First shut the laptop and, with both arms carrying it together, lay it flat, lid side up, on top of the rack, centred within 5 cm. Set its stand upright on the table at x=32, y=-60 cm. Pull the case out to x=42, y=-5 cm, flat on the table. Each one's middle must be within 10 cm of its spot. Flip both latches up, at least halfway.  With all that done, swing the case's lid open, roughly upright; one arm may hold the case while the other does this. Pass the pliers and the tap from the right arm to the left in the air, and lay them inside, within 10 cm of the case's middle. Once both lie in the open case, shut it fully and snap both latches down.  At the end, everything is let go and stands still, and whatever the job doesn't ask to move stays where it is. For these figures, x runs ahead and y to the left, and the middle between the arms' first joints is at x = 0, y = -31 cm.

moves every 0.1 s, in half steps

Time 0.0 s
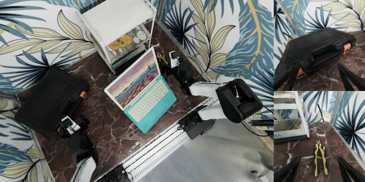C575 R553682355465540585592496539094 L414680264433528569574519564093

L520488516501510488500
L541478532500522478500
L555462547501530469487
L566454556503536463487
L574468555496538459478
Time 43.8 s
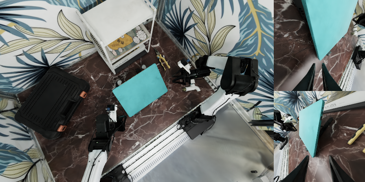C575 R561690325409540487513556582053 L488693265545570556585447498019

R501500455476506510500 L511450502561498456518
R500498461479506510500 L517438518555504465510
R500496464480506508500 L518436524553506468516
R500496464480504508500 L517440526548506472516
R500498464480504508500 L514456514539506473509
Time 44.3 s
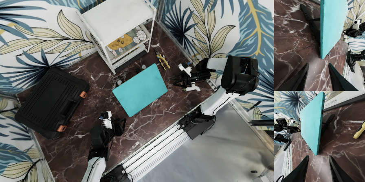C575 R562691321409538486514562577053 L485695263549553569576435496048

R498496467480504508500 L518454512536510478500
R500496468483504508500 L519448515534510482500
R498494470483504508500 L519448515533510483500
R500494468483504508500 L518456509530510484500
R498496467481504507500 L516464506528510483500
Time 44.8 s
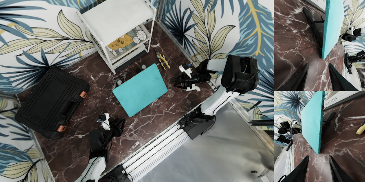C575 R563692319408536485514565575053 L484696262550545574571429495048

R498496467481504507500 L516464506528510483500
R497494472483502508500 L518458509528512487500
R497492476484502506500 L521450512528514490500
R497490479487502506500 L523446513526514493500
R496488481488502504500 L523452508523514494500
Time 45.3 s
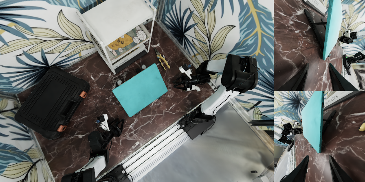C575 R563693317407535485513568572053 L483697263550540577568427493048

R496488481488502504500 L523458506521514495500
R497490483489502505500 L524460504518514495500
R498492489493502503500 L522466503515514496500
R498494496 L516474501512510496500
R498496499 L511478502510506499500
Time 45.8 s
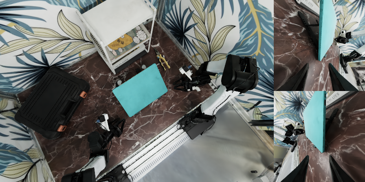C575 R563692315407532483513572568053 L485693263555534576565426486048

L505484503507504500500
L503492502
hold
hold
hold
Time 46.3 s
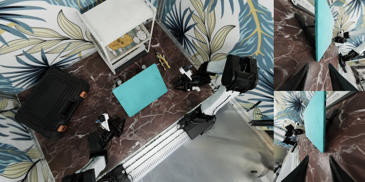C575 R562692315407532484513572568053 L485691263556532576565426483048

R474510507496488499500 L509508523
R448518509491478499500 L516514544500502500500
R452520511491480499500 L512514544
R451526508493488500500 L509518547
R459528504494496498500 L512518544499494502500
